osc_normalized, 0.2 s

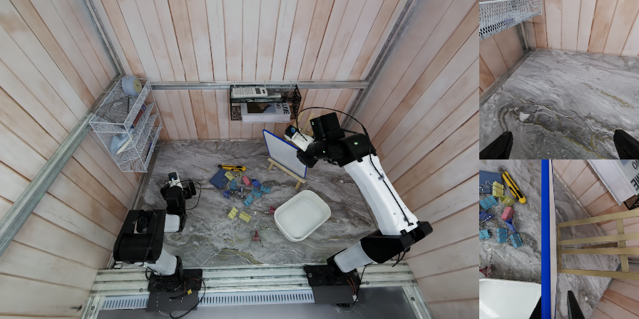R 356 -179 335, 62 16 -77, 65 -65 39, 19. L 386 338 92, 93 21 -30, 22 -97 0, 94. Camera -121 65 884, 63 -2 -78, -3 -100 0

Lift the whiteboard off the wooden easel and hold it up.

[-0.015, 0.079, 0.000, -0.020, 0.031, 0.034, 0.60, 0.000, 0.000, 0.000, 0.000, 0.000, 0.000, -0.99]
